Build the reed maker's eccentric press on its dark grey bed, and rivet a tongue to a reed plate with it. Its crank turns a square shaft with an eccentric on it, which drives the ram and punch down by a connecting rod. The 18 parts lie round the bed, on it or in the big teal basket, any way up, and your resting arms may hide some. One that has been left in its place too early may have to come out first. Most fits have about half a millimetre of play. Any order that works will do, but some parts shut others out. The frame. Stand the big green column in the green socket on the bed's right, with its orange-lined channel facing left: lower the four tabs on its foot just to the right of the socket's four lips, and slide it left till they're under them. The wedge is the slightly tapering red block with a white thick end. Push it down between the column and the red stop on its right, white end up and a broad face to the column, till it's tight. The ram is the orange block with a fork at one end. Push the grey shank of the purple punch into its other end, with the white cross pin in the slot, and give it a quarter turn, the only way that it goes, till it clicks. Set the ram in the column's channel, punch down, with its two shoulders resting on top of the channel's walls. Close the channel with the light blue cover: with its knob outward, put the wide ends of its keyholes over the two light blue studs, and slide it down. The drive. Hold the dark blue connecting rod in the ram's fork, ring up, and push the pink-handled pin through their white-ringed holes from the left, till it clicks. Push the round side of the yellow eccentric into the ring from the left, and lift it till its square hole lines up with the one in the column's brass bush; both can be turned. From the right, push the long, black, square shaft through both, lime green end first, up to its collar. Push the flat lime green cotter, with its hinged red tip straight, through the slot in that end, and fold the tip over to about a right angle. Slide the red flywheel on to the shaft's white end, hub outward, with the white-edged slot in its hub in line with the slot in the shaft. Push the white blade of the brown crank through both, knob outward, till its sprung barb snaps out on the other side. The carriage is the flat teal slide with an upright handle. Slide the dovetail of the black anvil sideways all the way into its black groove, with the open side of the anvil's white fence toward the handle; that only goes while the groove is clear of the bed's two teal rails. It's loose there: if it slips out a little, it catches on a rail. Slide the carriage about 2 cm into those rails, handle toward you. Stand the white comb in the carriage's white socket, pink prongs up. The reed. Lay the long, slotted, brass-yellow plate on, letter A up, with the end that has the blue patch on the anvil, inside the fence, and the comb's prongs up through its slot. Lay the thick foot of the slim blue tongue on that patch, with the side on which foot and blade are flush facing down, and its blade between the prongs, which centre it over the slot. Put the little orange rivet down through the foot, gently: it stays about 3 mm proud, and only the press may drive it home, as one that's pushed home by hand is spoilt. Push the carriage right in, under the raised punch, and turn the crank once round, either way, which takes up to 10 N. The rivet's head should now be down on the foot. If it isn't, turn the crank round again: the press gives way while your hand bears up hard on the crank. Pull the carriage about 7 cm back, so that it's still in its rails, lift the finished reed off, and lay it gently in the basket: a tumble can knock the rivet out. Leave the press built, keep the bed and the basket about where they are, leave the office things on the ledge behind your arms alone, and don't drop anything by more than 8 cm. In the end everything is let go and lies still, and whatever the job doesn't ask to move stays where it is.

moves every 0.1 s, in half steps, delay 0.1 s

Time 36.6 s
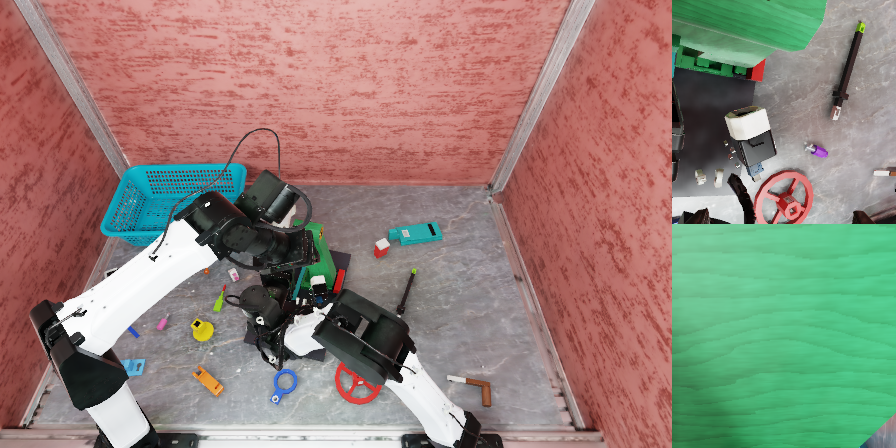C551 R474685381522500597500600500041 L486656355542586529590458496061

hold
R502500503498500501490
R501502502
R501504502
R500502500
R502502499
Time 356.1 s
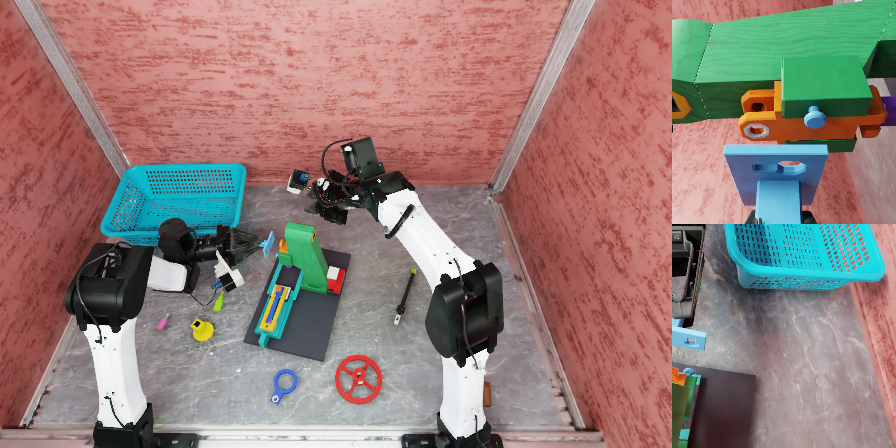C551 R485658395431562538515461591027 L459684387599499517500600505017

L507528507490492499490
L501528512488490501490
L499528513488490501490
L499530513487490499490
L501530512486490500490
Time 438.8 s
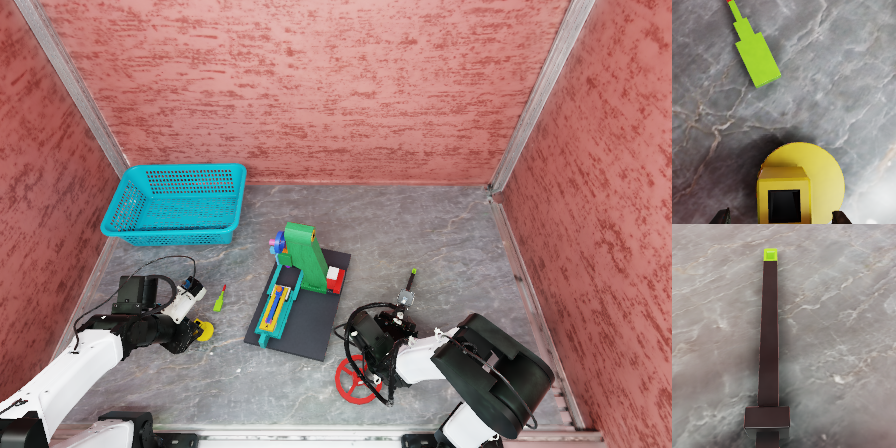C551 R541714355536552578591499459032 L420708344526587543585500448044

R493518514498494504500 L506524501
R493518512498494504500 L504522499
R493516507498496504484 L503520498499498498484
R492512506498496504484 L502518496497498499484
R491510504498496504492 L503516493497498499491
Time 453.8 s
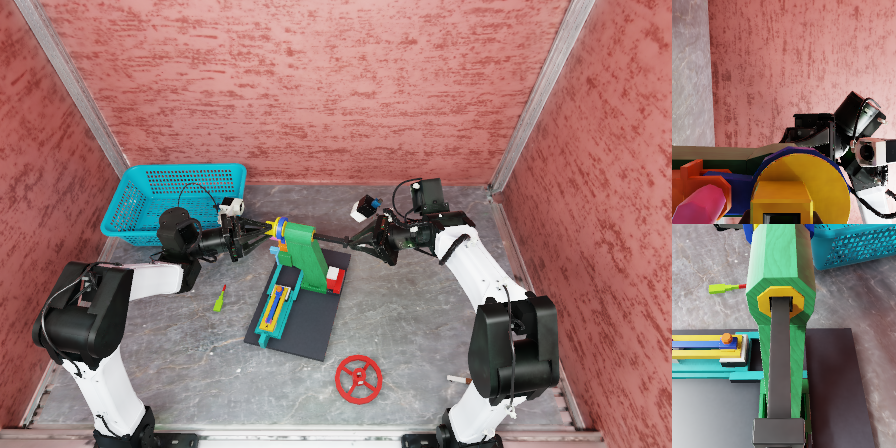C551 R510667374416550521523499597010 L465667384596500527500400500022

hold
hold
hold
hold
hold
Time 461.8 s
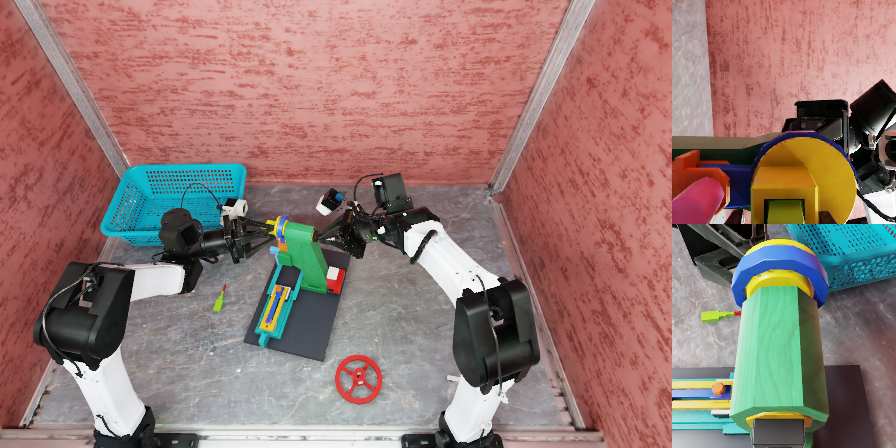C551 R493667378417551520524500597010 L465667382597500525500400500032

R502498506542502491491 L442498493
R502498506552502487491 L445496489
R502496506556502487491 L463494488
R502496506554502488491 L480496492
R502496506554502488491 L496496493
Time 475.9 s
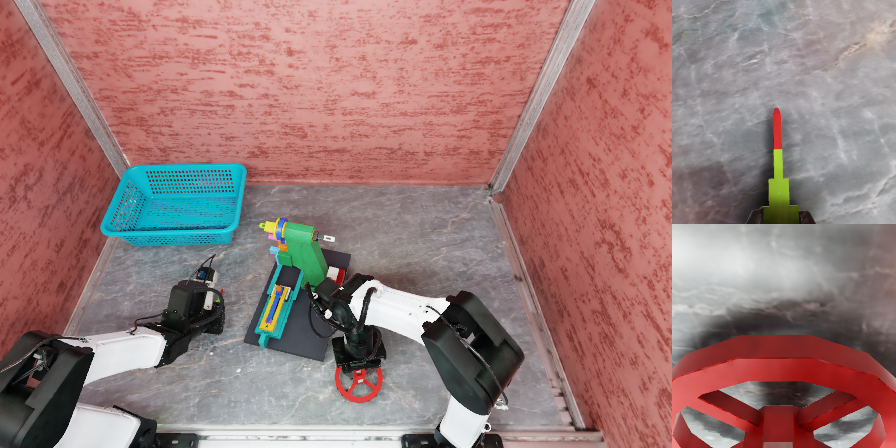C551 R513709319505597475598500521028 L427713360506574567599501490016

R505426547537470519500 L527384516486484468500
R508450538530476513500 L525418510484488472500
R506458542533474514500 L527430501477486469500
R501460549538472518500 L527428497472484465500
R498456559544468523500 L533406507472480458500
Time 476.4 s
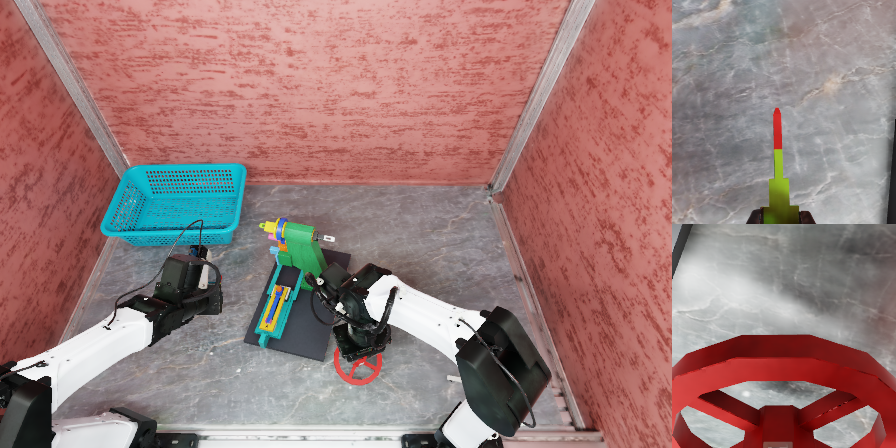C551 R514701325498600491593505536028 L431697362512580559599486499016

R496452563547466524500 L538400513472478454500
R493452565550466525500 L538414506469478453500
R491454566550464525500 L538422499465478454500
R490452569551464526500 L539424498464480452500
R489448570552464528500 L540420500465480451500
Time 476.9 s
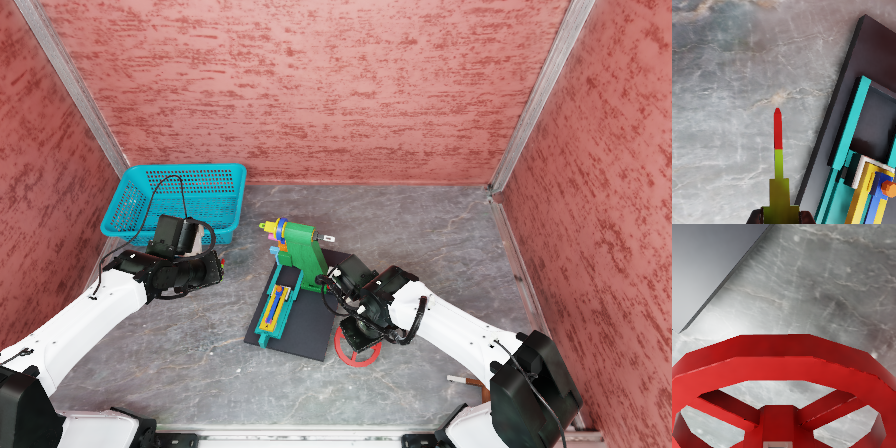C551 R515696332486599509583507555028 L436681366523584549592464518016

R485444572555462529500 L540420500466480453500
R481440570556462530500 L542422499466480453500
R477436570556460530500 L542422499466480453500
R475432571557460532500 L540424500465478451500
R474428573558460534500 L540426500465478451500
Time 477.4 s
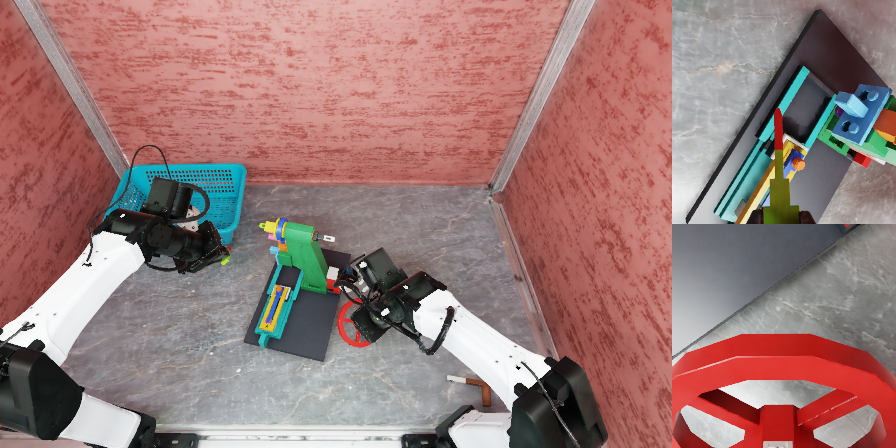C551 R516692341470592526570502571028 L442668369538585537577449539016

R474426570560460532500 L542428501465478451500
R471422569561458534500 L543430500467480450500
R471416569564458535500 L543430500467480450500
R471412569564458535500 L543432500467480450500
R472408566565458534500 L543430503467480450500
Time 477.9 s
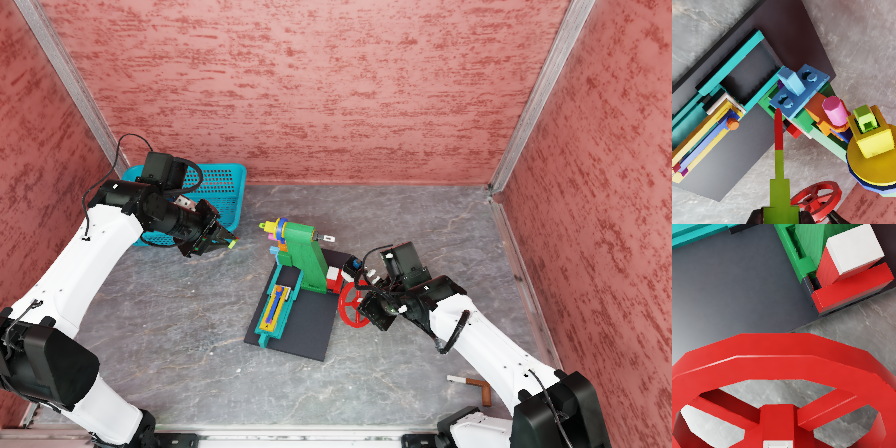C551 R516688350452580537556495583028 L447659371554580527556442559016

R471406565566456535500 L544432505467480450500
R471406562567456532500 L544434505469480449500
R473410561567456532500 L542438506469480449500
R475414560564456532500 L542440508471482449500
R477414556564456532500 L539462520476486456500
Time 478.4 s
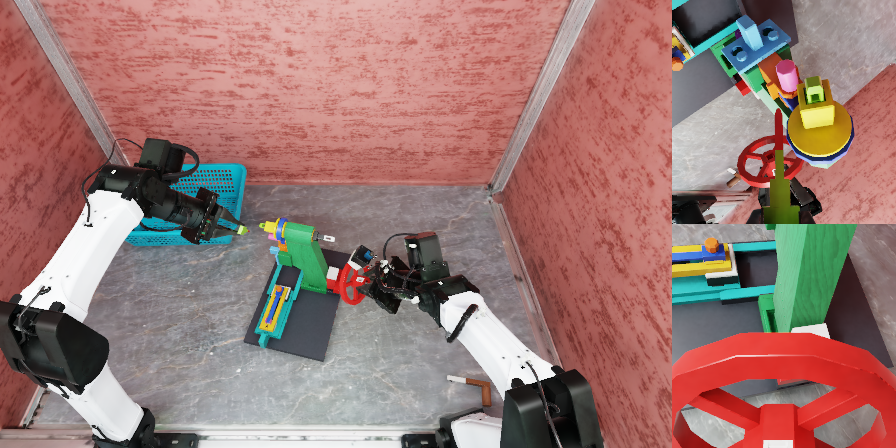C551 R515681360433561542540482590028 L453653373568570522532445578016

R479412552566456531500 L538486528483490463500
R481406551568456530500 L530490523490494473500
R481404548568458530500 L522488515496498479500
R484408537559468524500 L516478506499502484500
R478406536555472521500 L516476502502504484500
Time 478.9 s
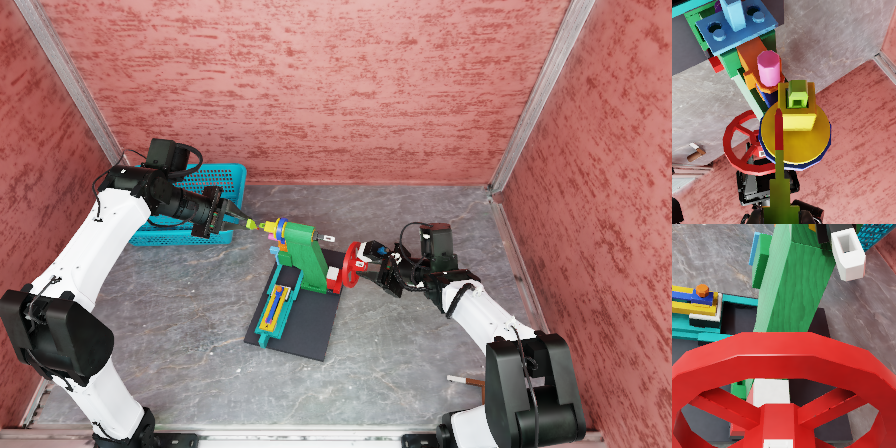C551 R515679368418542539527468591028 L456654377574564521521449584016

R474406534553474518500 L514476500501504487500
R477412537549478516500 L513478501501504487500
R484422530542482513500 L510480501501502490500
R483428521537486512500 L507484503503502493500
R481432515533490510500 L504486502
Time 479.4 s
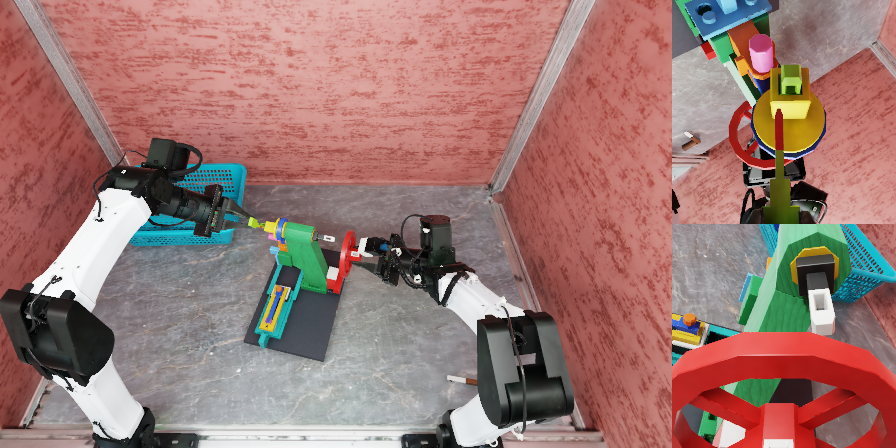C551 R511675372412532535520459589028 L457652377577561519519449584016

R478436514529492507500 L501490502
R476438514524494508500 L499492503
R476442514522494507500
R480442513522494507500
R487442516523496506500
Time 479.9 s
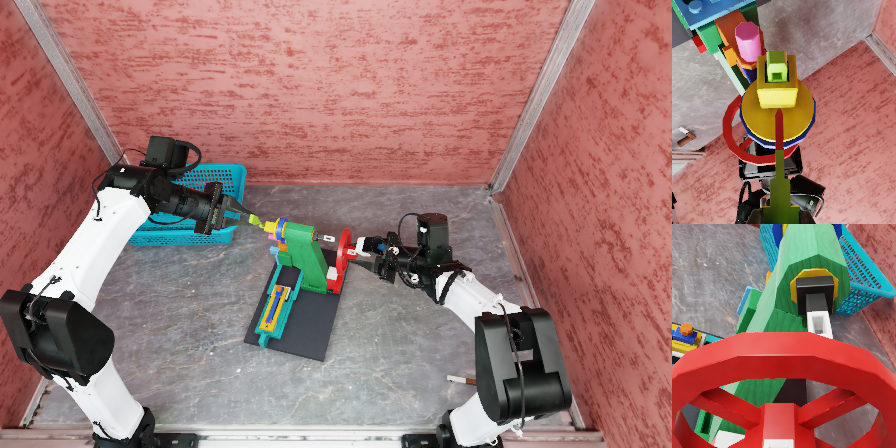C551 R509674372411531534519457588028 L458650377578560520519447583016

R491442515523498506500 L499504498
R490442514523498506500 L499504498
R490442514522498507500 L499504498
R492444513522498507500 L499504498
R493448512521498506500 L499504498
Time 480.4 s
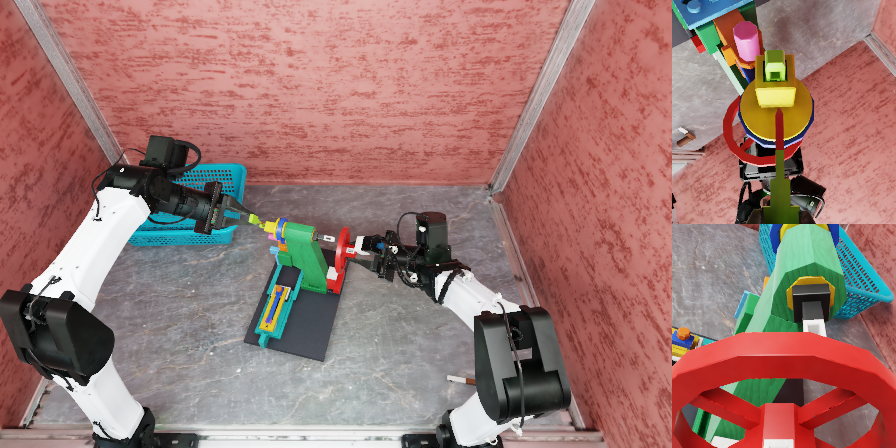C551 R509672373411529535519455587028 L457650377578560520519447583016

R494460506515498504500 L499504498
R496472501511498502500 L499504498
R498482497507498503500 L499504498
R499488496 L499504498
R501490494
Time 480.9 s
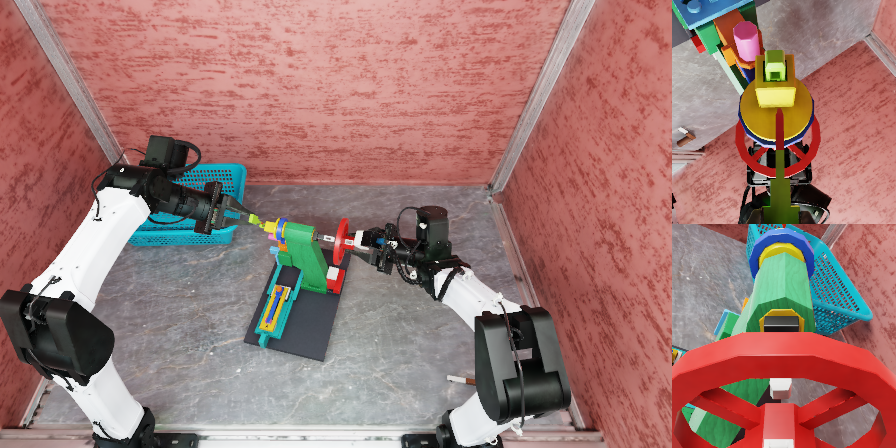C551 R508668375410525536520449584028 L457650377578560520519447583016

R501496494
L499504498
R502506499
R502508499
R502508499
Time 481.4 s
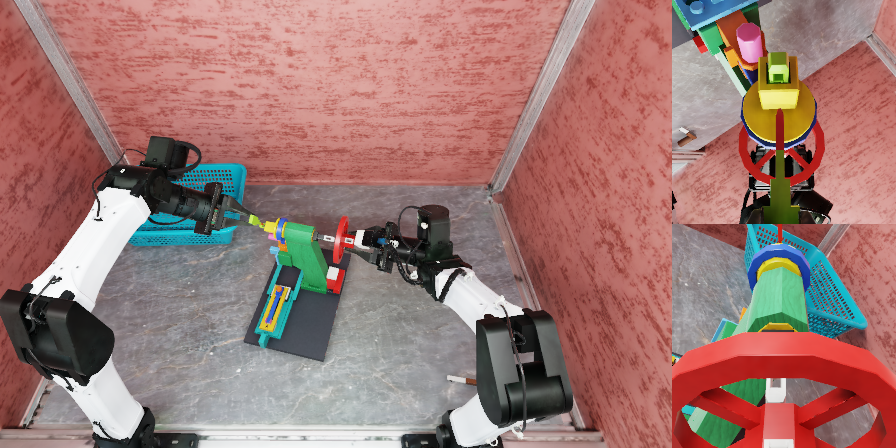C551 R508666374410523536520448583028 L457651377578560520519448583016

R502508499
R502508499
R502508499
R502508499
R502508499
R497508499496502498500 L499502503
R494508502 L501506504
R491508501 L500508507498500501500
R491506504 L499510510
R493506504 L501512512
R494506506 L500514514497500502500
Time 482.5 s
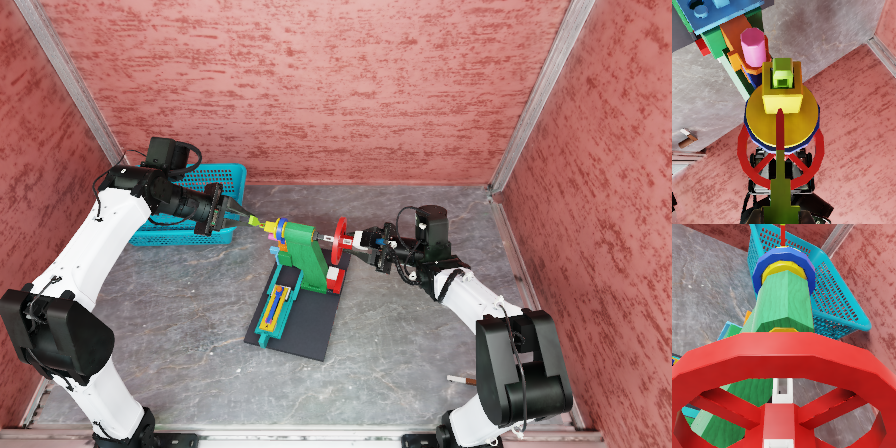C551 R507666374409524535519449584028 L457652377577560520519448583016

R496506508 L500514514
R497506507 L502512513
R497506507 L499504510
R498506508 L501500509
R499506506 L501500509
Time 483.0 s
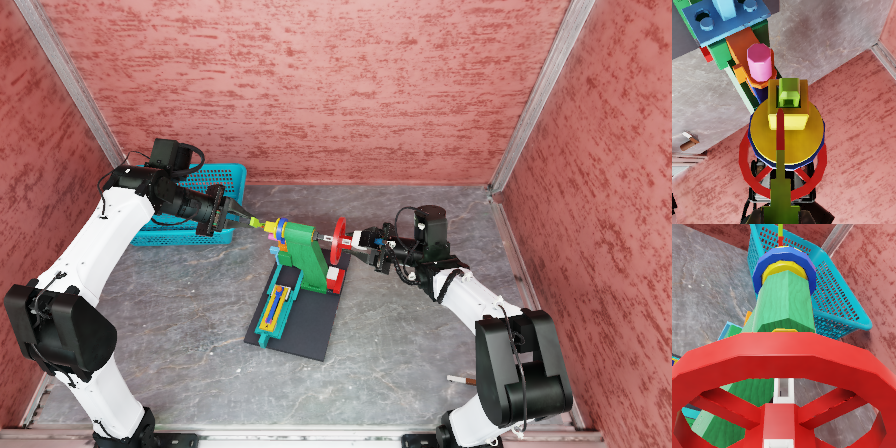C551 R506666374410524536519449584028 L457654378577562519519450584016

R499504506 L501500509
R501504504 L501500509
R499504503 L501500509
L501498509
L502496506
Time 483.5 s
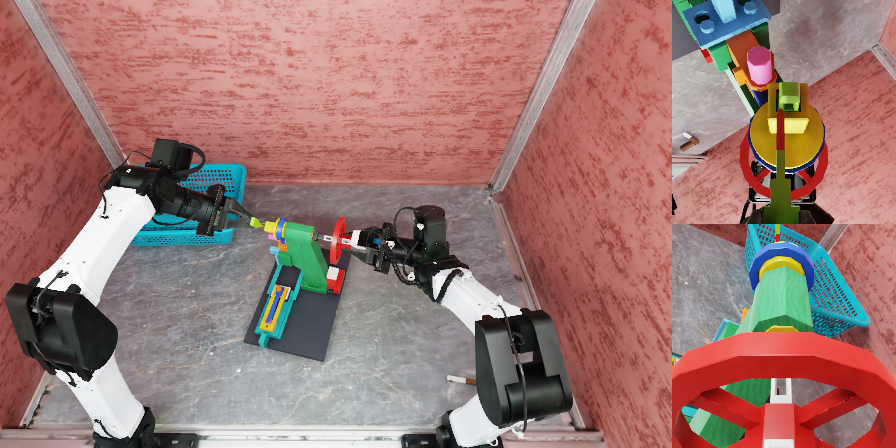C551 R506667374410525537520449583028 L457655379576562519520450585016

L501494502
hold
hold
hold
hold
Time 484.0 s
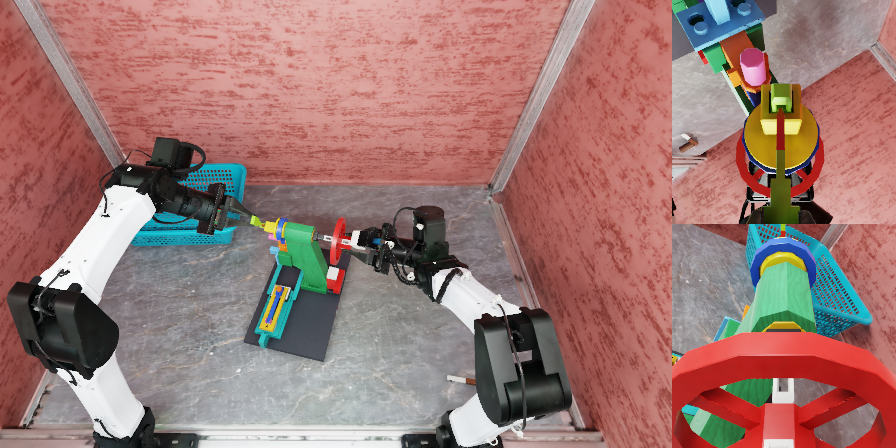C551 R506667374410525536520449584028 L457654379576562519520450584016

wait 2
R498496501 L502500499
R498496501 L503502501
R498494501 L503504501
R500494500 L504504502
R500496500 L504506502
L505510504
L503512505
L504514507
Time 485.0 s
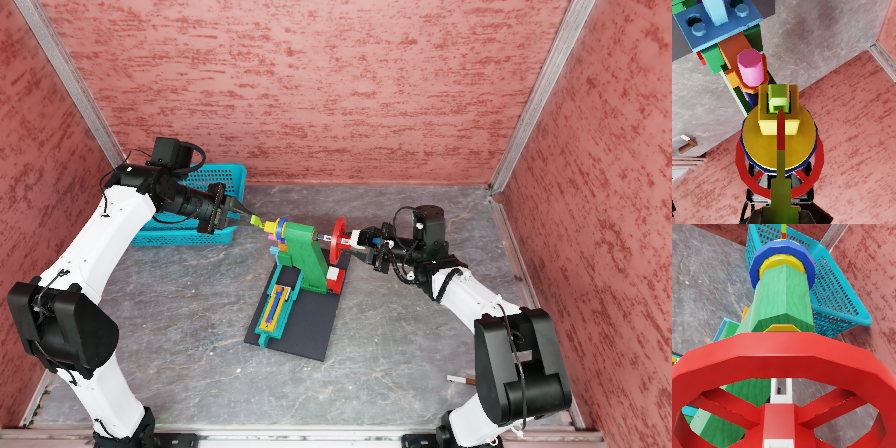C551 R506667374410525536520449584028 L457654380577561520520449584016

L503518505
L503522505
L503522505
L504522502
L503522501
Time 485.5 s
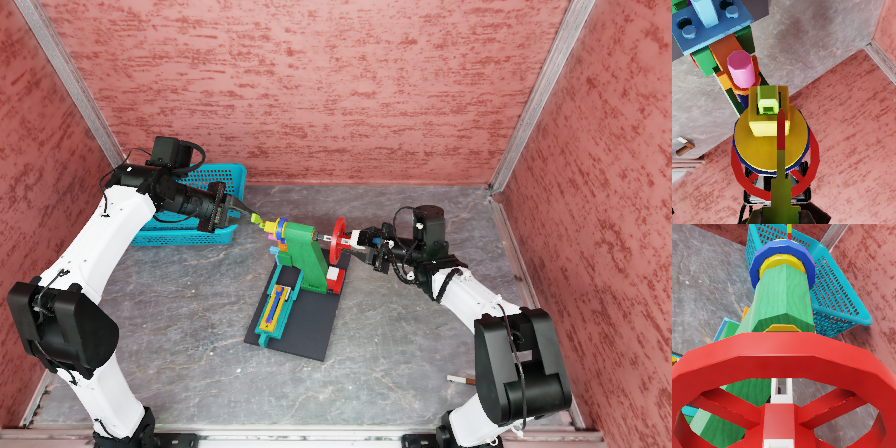C551 R506667374410525536520449584028 L458654380577561521519447583016

L503522501
L503522501
L503520501
L502514499
L501508497
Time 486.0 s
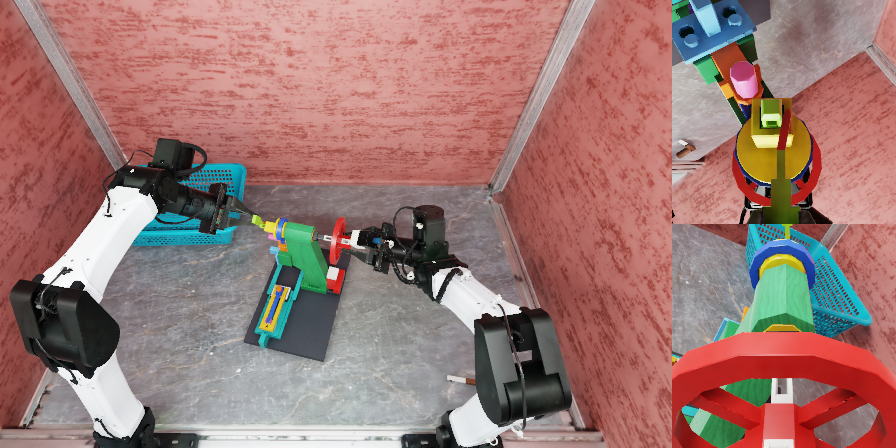C551 R506667374410525536520449584028 L458656381577561520520448583016

L501504497
L499502496
hold
hold
hold
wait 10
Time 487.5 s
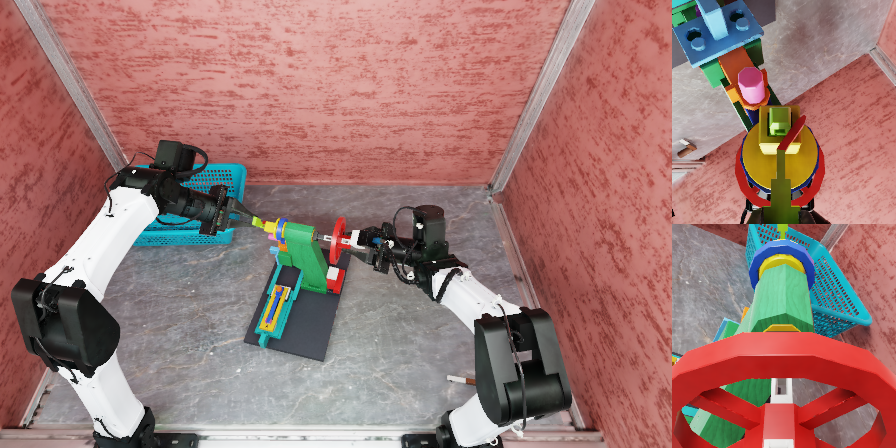C551 R506667375410525536520449584028 L458657381576562519519450584016

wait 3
R498498501 L499494498
R497496499 L498488494
R496498501 L496484491
R494500502 L495480489
R492500503 L496480486
R492500503 L496480483506502498500
R492502506 L496482483509502499500
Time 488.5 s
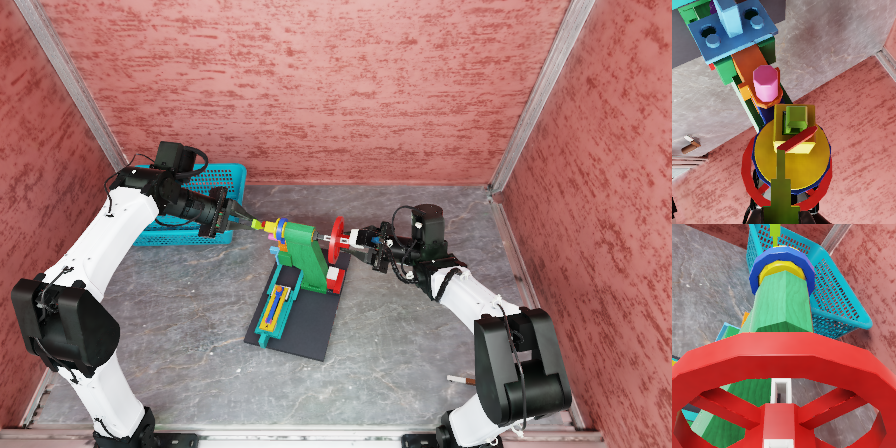C551 R505666374410525536519449584028 L457657379576563517520453586016

R489502505 L496484483509502499500
R487502506 L499484491511502498500
R484502505 L499482498511502498500
R482500505 L501482504512502497500
R480500506 L502482506513502498500
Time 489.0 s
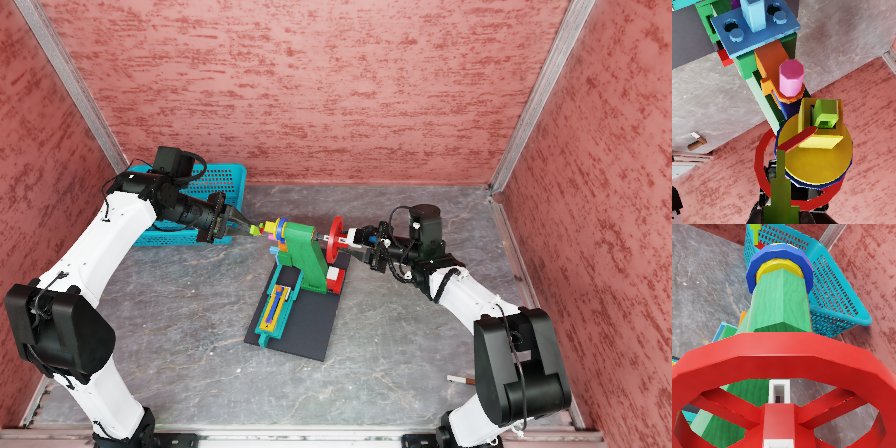C551 R504667375411526537521450584028 L457658376576563516520454587016

R482500505 L502480506513502498500
R486500504 L502478506513502498500
R491498504 L502478506513502498500
R491500504 L502478506513502498500
R491500504 L501480504512502497500
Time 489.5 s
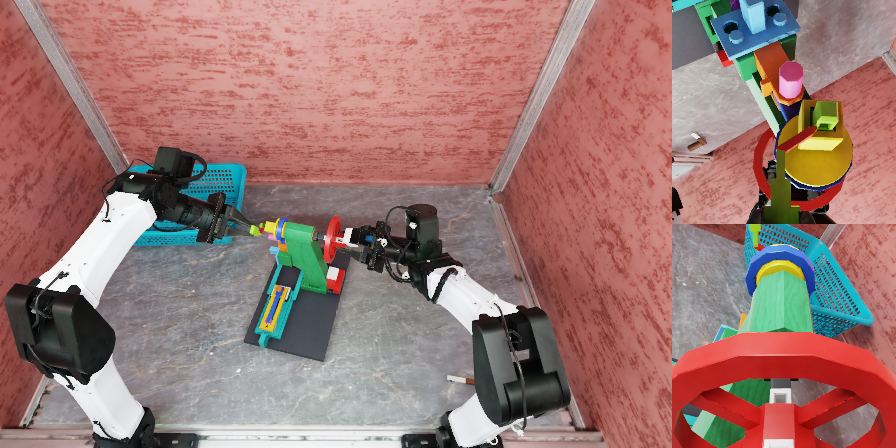C551 R503667375411526537520450584028 L457658376576563517520453586016

R492498503 L501482504509502499500
R497498502 L499490503
L501496502
L499496503
L499496503
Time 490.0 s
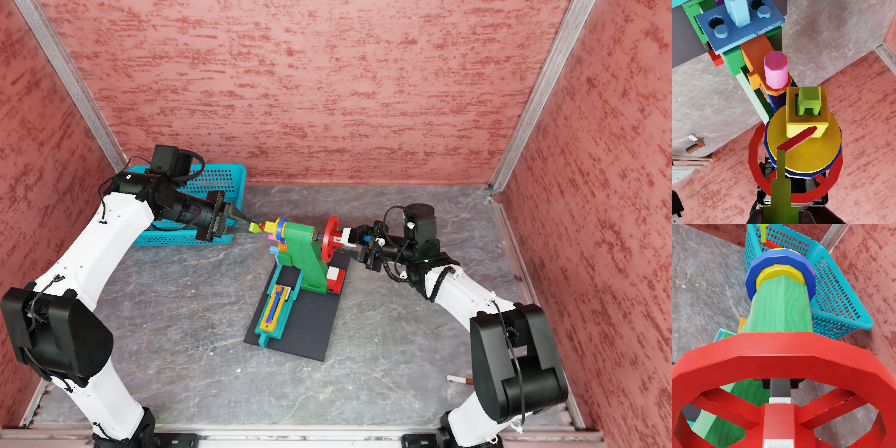C551 R502667375410525537520449584028 L457656376576562519520450584016

L499496503
hold
hold
L500504500
L500506500
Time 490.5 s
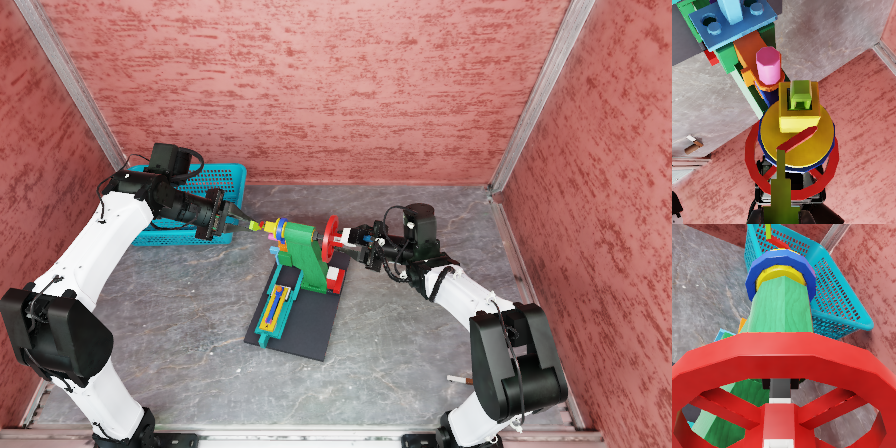C551 R502667376410525536520449584028 L457655377576562519520449583016

L500506500
L500506500
R496500501 L499506496
R491498504 L498504489498498504500
R486498504 L495510484
R482500505 L492516481
R479500504 L492524481
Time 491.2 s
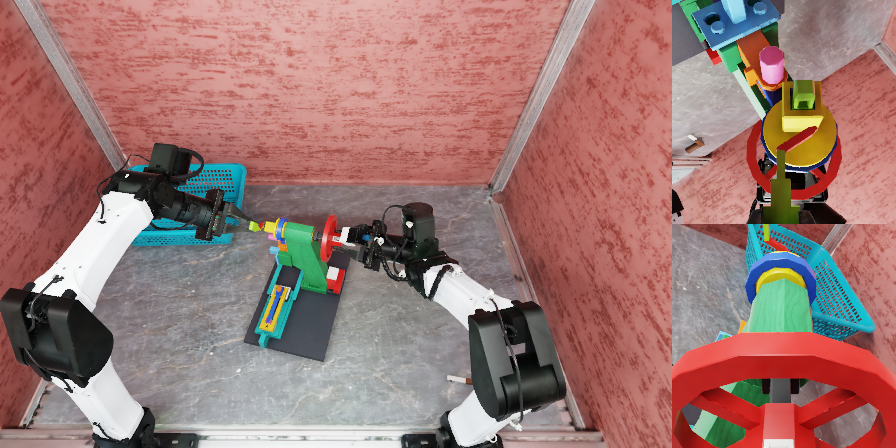C551 R501667376410525535519450584028 L457656376576562518521450584016

R477498505 L493526486
R478498507 L495524496507498503500
R480498506 L497522502507498503500
R482498505 L500520507508498502500
R484498505 L501518509507500503500
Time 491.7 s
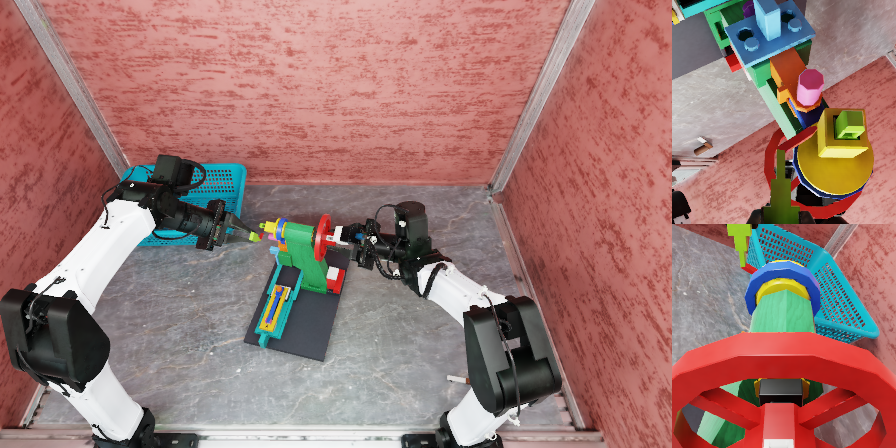C551 R497667377410525535519450585028 L456662374576563517521452585016

R486498504 L502518511
R488498503 L503516512
R492498503 L504514517
R494498502 L505512518
R494498502 L507508522
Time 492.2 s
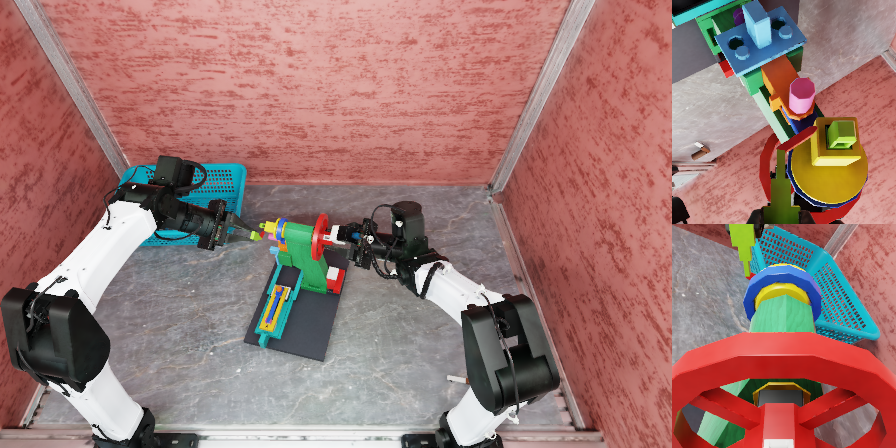C551 R496667377410525535519450585028 L457663376576562518521450584016

R494498502 L507502522
R494498502 L506498520
R494498502 L504500517
R494498502 L504502514
R494498502 L504502514
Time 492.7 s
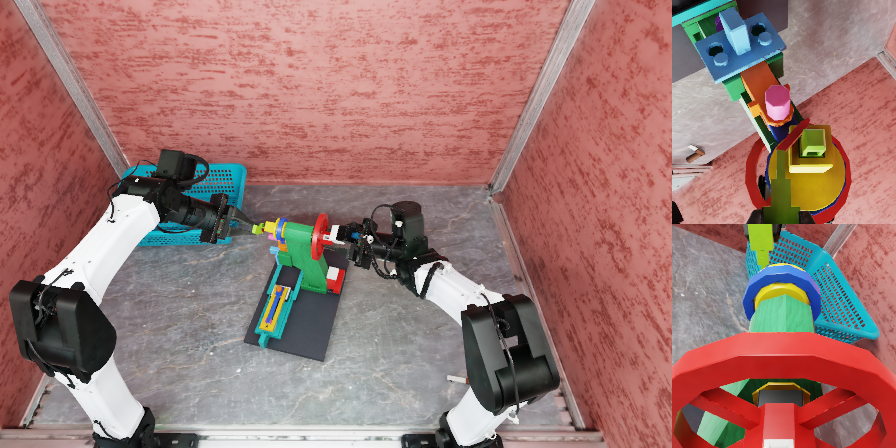C551 R496667377410525535519450585028 L457661379576562519521450584016

R494498502 L505502511
R494498502 L505500511
R494498502 L504502509
R494498502 L504502509
R494498502 L504504509
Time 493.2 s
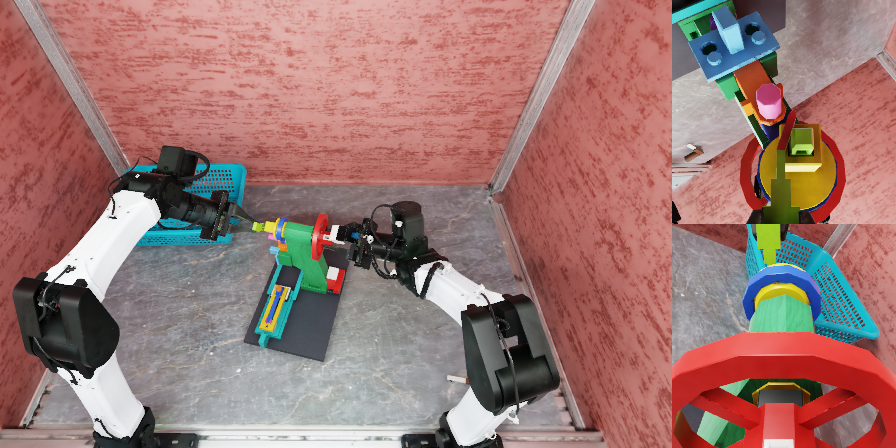C551 R496667377410525535519450585028 L457660380576563518521450584016

R494498502 L504506509
R494498502 L503506508
R494498502 L503506508
R494498502 L503506508
R494498502 L502504506
